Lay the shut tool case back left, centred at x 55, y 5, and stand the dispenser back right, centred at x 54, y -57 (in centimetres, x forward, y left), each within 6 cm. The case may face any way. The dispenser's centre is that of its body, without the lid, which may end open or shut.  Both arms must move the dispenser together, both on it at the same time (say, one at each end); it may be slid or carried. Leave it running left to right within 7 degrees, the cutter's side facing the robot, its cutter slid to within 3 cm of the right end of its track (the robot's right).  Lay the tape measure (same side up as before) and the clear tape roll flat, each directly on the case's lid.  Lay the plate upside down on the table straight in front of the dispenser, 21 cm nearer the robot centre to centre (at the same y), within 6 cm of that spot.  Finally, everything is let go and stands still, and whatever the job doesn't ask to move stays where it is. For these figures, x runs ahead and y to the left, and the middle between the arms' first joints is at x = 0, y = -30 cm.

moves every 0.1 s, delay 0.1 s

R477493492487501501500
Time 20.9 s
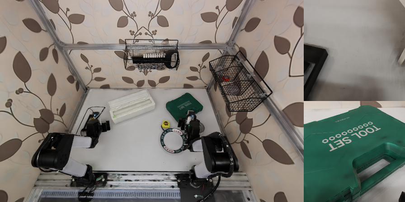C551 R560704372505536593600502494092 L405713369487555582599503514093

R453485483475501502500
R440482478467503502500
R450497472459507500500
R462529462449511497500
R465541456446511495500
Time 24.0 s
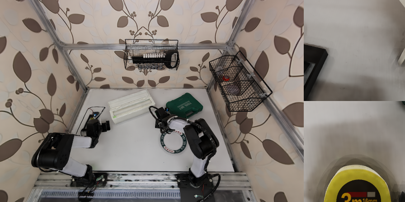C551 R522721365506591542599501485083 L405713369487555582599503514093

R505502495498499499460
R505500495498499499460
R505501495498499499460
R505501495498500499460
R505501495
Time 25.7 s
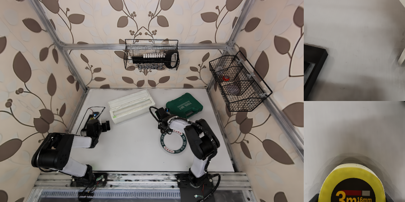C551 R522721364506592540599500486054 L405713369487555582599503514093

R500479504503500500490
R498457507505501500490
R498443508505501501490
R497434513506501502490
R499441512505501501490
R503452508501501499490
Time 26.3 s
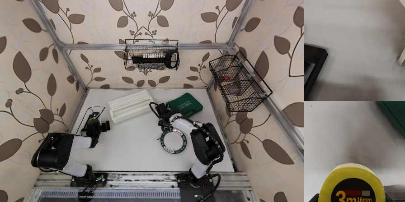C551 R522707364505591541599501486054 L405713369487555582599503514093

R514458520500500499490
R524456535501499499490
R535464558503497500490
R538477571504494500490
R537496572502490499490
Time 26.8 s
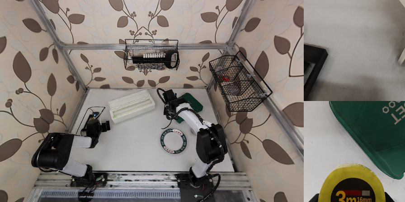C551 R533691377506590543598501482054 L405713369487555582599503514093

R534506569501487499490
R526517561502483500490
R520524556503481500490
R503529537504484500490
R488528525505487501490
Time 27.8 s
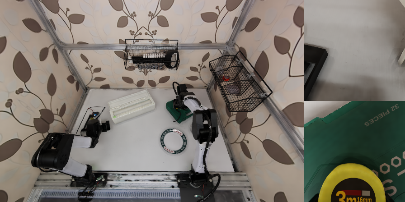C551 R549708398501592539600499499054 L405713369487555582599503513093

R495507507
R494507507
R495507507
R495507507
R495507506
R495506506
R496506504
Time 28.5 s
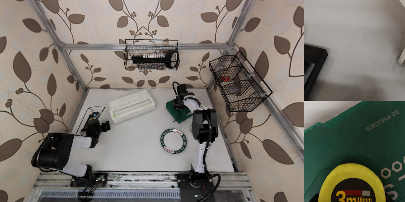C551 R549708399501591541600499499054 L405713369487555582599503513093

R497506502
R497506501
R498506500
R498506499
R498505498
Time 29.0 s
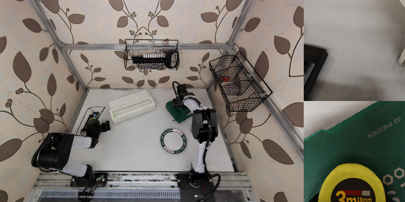C551 R548708401500591542600500500054 L405713369487555582599503513093

R499505497
R499506497
R499506497
R499505497
R499505497
R499502497498500500527
R499499497498500500527
R500478497498500500523
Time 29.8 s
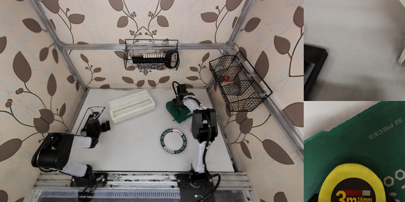C551 R548708401500591542600500500057 L405713369487555582599503513093

R503453496499501500500
R509442487499504500500
R514438478500507500500
R522445455502512500500
R527445440506516500500
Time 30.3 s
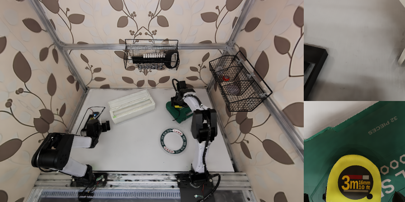C551 R548702398500593537600500500079 L405713369487555582599503513093

R533455428509519499484
R537467427510521499484
R538482434511521499477
R538490441513521498485
R537501454512519498484
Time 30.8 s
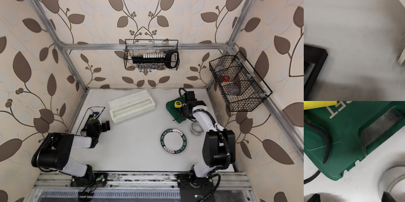C551 R557696367507593536598499482055 L405713369487555582599503513093

R536510463510518498491
R527502484509513498495
R517492497509509498500
R509480508511505498500
R508479508510505498500
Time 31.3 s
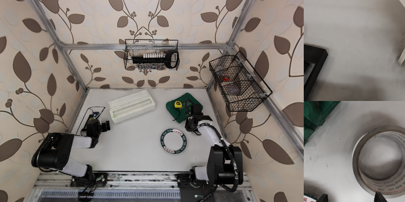C551 R565704354513593535595499469043 L405713369487555582599503513093

R508481505509504498500
R508481503508505498500
R506483503507504499500
R505490501504503499500
R504496500
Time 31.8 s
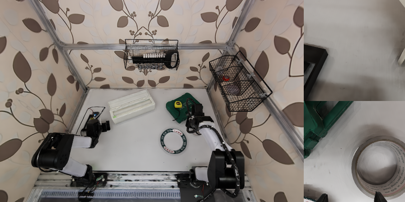C551 R566700355515590542594500466043 L405713369487555582599503513093

R502499500
hold
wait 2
R504515508
R509530515
R510541517
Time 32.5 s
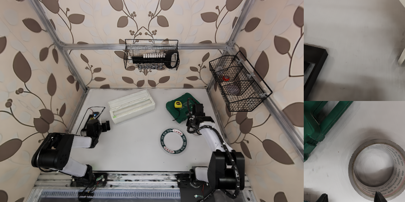C551 R568700356517589543593500464043 L405713369487555582599503513093

R506544515498498501500
R499535513500496501500
R494529511502496501500
R493528506502496501500
R493529503501496501500
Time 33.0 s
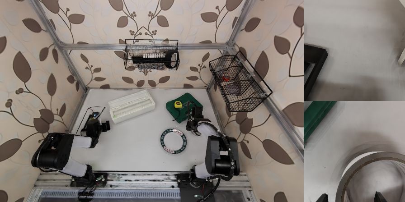C551 R571714360518589541593499462043 L405713369487555582599503513093

R494523502500496501500
R495517503499497501500
R495510502499497502500
R494506500499497502500
R494503500499496502464
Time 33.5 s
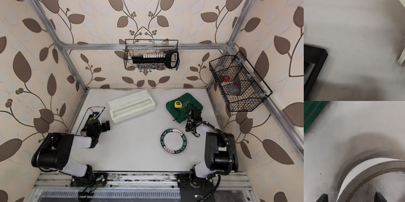C551 R571719361518589543593499462043 L405713369487555582599503513093

R494501500499496501464
R494499499499497501483
R494496499499497501493
R495497499499497501493
R495497499499497501493
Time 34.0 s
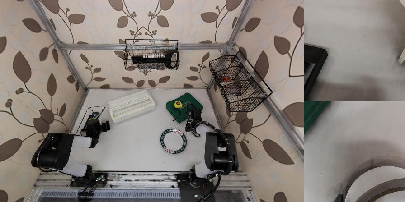C551 R571719361518589543593499462015 L405713369487555582599503513093

R495497501499497501490
R495497501500497501490
R495496502500497501490
R495496502500497501490
R495496502500497501490
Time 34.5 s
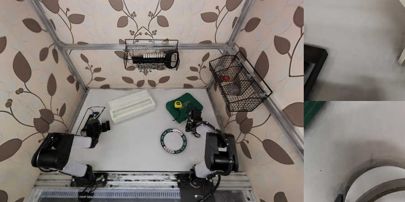C551 R571719360518589542593499463015 L405713369487555582599503513093

R496496503
R497497503
R498499502
hold
hold
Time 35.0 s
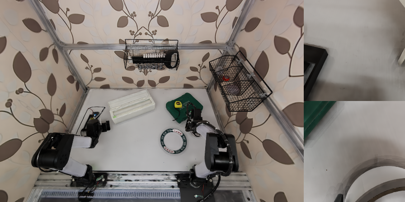C551 R570718361516589542594500465015 L405713369487555582599503513093

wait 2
R501477503502500499490
R503455507504500498490
R503445506503500498490
R503450501500500499490
R498463507495492499490
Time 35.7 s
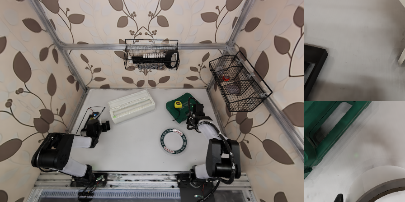C551 R570703365516586549594502466014 L405713369487555582599503513093

R492470516492484499490
R485478543493478499490
R479488562494475499490
R478502570493479500490
R479508569493484500490
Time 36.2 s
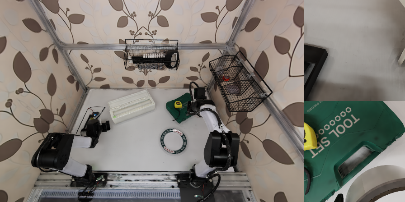C551 R567687383508585551599500485014 L405713369487555582599503513093

R483509569495487500490
R485509570496488500490
R491521566495484500490
R496534561495479500490
R497545536494480500490
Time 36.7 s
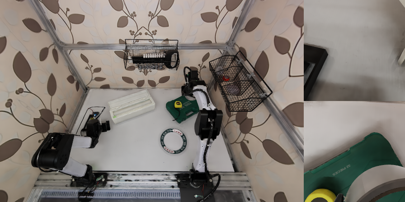C551 R560686416499585553600499504014 L405713369487555582599503513093

R498549515495483500490
R500542497495492500490
R499532495498498500490
R500532494497501501490
R503528494496501502490
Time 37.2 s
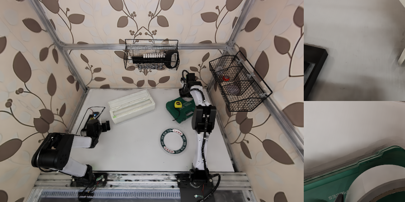C551 R559701420492589546598499519014 L405713369487555582599503513093

R503514499
R503508501
R503508501
R503508500
R503508500
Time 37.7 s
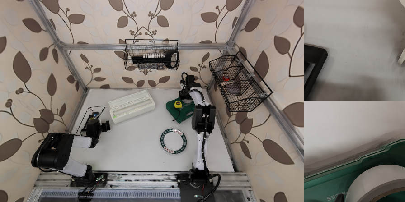C551 R558704419492589544598500519014 L405713369487555582599503513093

R503508500
R502508500
R502507500
R502505500
R502505499
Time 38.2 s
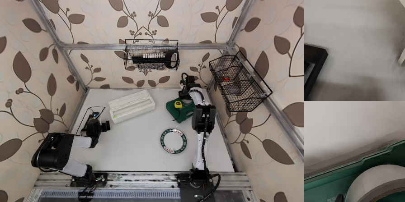C551 R558705420491589545598500519014 L405713369487555582599503513093

R502505499
R501505498
R501505498
R501505498
R501505498
R501505498
R501505498
R501505498
R501506497498501500529
R501507497497501500529
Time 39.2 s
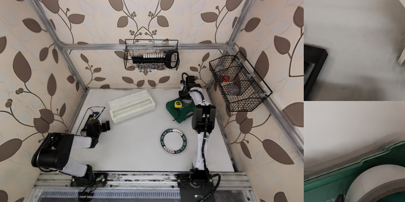C551 R558705420491589545598501519017 L405713369487555582599503513093

R501486497498501499521
R499461500
R499438498500504500500
R501426495502507501500
R507444476495521504500
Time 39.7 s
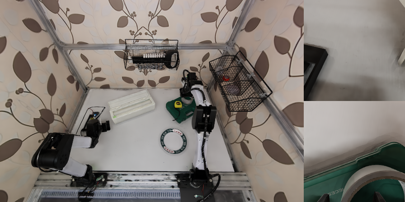C551 R560696421491588546599501516041 L405713369487555582599503513093

R513466459487532507500
R518482446483542509500
R520476442485547508500
R521475444490549506496
R520477448493548503500
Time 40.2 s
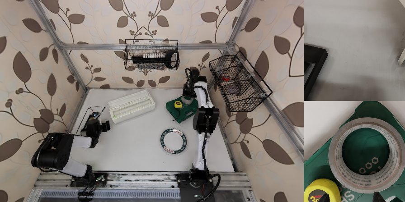C551 R564690407498595531596510475040 L405713369487555582599503513093

R520491449493547501494
R520503450493547500500
R518516456491544498500
R516521466491542495500
R511508484497529494500
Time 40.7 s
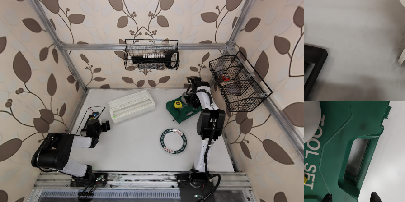C551 R570697387507599511567503426035 L405713369487555582599503513093

R507497494500517494500
R505490500502508495500
R504489501502504495500
R503489500501502496500
R503489500501500496500
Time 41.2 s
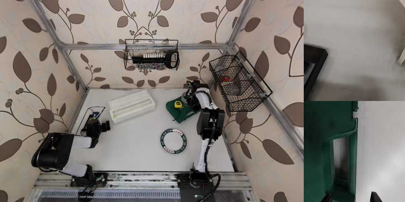C551 R572701384511599506551500414035 L405713369487555582599503513093

R503489500501500496500
R502489501501500497500
R501491501
R499494499
R498497498
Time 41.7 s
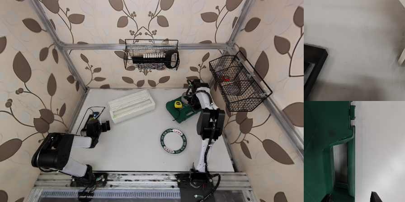C551 R574699385515599507550499413035 L405713369487555582599503513093

R497498498
R497498499
R498498500
R499498500
R500498500
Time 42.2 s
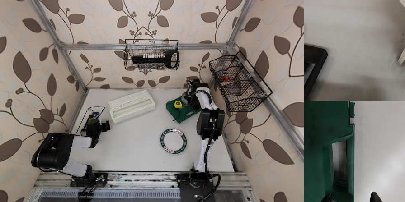C551 R573699384515599507550498413035 L405713369487555582599503513093

R500498500
hold
hold
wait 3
R501518501
R501535501
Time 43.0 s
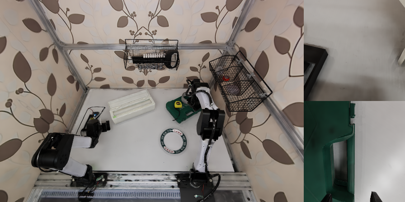C551 R573698384515599507550499413035 L405713369487555582599503513093

R503542501
R505540505
R504533510
R501533510
R501535507
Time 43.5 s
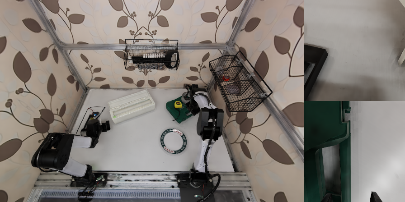C551 R573709383515599506550498413035 L405713369487555582599503513093

R501538504
R501540503
R501542502
R502537502
R502532502
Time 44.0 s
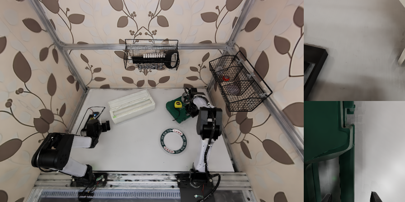C551 R573717383515599508550499413035 L405713369487555582599503513093

R502523504
R501517505
R500513505500500501465
R500510506500500501465
R502508502498500500487
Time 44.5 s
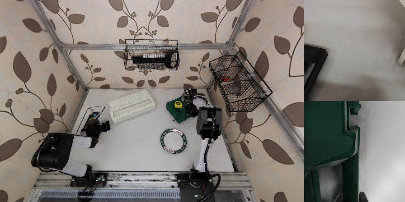C551 R573719384515598509550501414012 L405713369487555582599503513093

R502506500497500500489
R502506500498500501489
R502506501498500501489
R502506501
R501506501
R501506501
R501506501
R500506501
R500506501
R500506501
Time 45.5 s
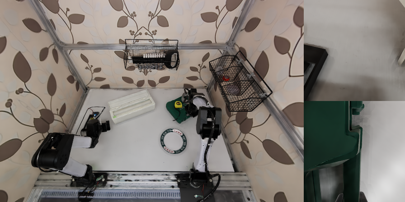C551 R573719384515599508551500414012 L405713369487555582599503513093

R500506500
R500506500
R500506499
R500506499
R499485519510501501490 L504478495497497493500
R497465539521502502490 L508455491495495487500
R496453534519501502490 L514443492492491481485
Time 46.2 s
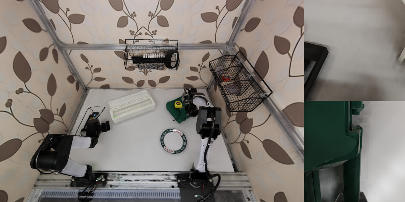C551 R573719384514599508551499414012 L405710369487556582599501515093

R495442529517500501490 L519450491487489479485
R492433522516498501490 L527484487478489479471
R489426516516496502490 L531506483473488479478
R478418506517488502490 L533512489475488479473
R467409496519480502490 L532510498479486480483
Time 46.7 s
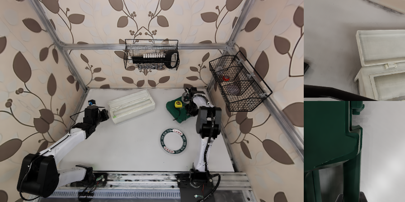C551 R573716383514599504551496414012 L415687372494560580595478523058

R453404484520472503490 L516508499486488486492
R443402478522468504490 L504507495491491492500
R438411478523467505490 L496507492494494497500
R437423480523468507490 L497504494496496499500
R436437483524471508490 L497502496498498500500
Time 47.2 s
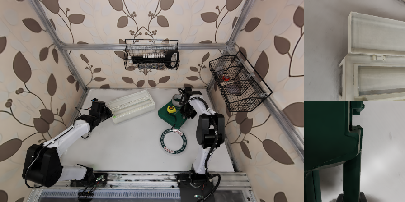C551 R558701368512599504576494436012 L423689373498573569587468537042

R435446485523473509490 L497501497
R431452487523474510490 L497500497
R427454491523474512490 L498500497
R422457495522474514490 L498500498
R417459499521475515490 L499498500
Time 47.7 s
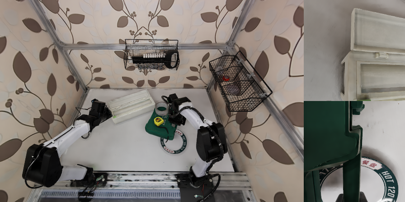C551 R537698353509599507594493468012 L422690372497574567587468539042

R414461502521476517490 L499498500
R413463503519477518490 L499497501
R412468505517478519490 L499497501
R411472507515479519490 L499497501
R409475510515481520490 L500497501
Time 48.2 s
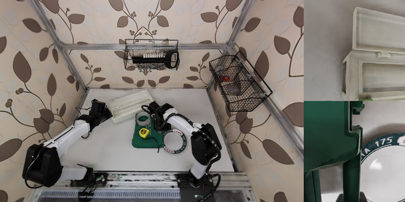C551 R512701345506599510600494500012 L422690371496574567587469539042

R406474511515482522490 L500497501
R406477513515485524490 L500497501
R407479513514487525490 L500498501
R421486513513491524490
R433490512511494523490
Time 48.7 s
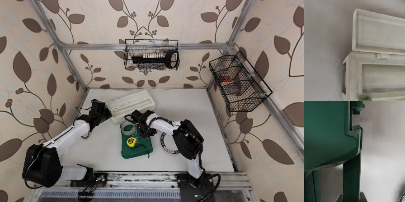C551 R491712341504599511597493522012 L422689372496574567587469539042

R452487517511498522490
R468487520510501520490
R479487512507500516490
R485489504505499511490
R495493501504499504490
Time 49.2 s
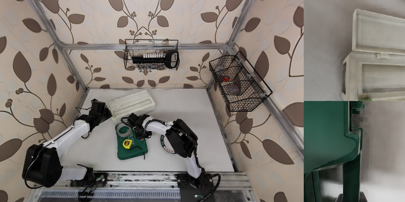C551 R483719343497599513597500524012 L422689372496574567587469539042

R504500497502499499490
R504500498
R503500497
R503500497
R503500497
R503500497
R503500497
R503500498
R504500498
R503500498
R503500498
R503500498
R504500498
R504500498
R503497498502500500517
R503493498502499500517
R504471500502500500514
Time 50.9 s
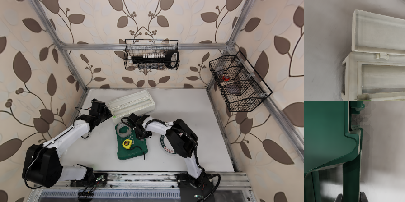C551 R483719343497599514597500524013 L422689372496574568586468539042

R503445503
R500427508505500504500
R499418511508499507500
R514428526514498510500
R527441541518497513500
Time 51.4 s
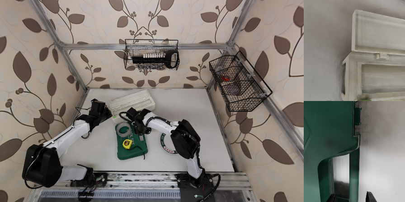C551 R482704346493598517597502524027 L422689372496574568586468539042

R536457561522497515505
R535466574526495517505
R525475580527493518508
R517479580528491518506
R507471584532490520508
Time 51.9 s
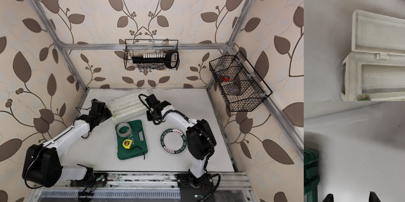C551 R499697370479590537597513522034 L422689372496574568586468539042

R502466587534490521505
R494474583531490520506
R489483576528490518500
R485481551522491514500
R483471531518492510500
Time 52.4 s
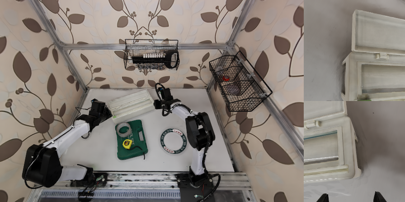C551 R506699400461572557592525531042 L422689372496574568586468539042

R483461517516494507500
R486461512514495505500
R489466509511497504500
R491469508510497504500
R492472506508498503500
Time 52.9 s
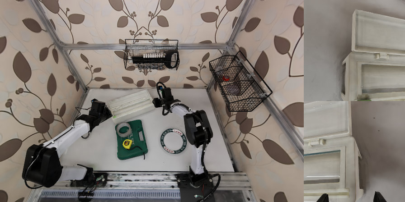C551 R504697404455565561589527537042 L422689372496574568586468539042

R494477503506498502500
R496482501504499501500
R498487499
R500494499
hold
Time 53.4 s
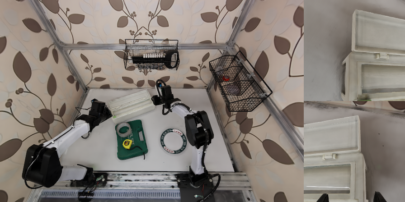C551 R502691406452560565588526540042 L422689372496574568586468539042

R501504499
R501504499
R501504499
R501504499
R501504499
R501504499
R501504499
R501504499
R501504500
R492513511500501500500 L503512511500499500500
R482521522500502500500 L506524522
R478528528 L504534527
R480534529 L501537527499498500500
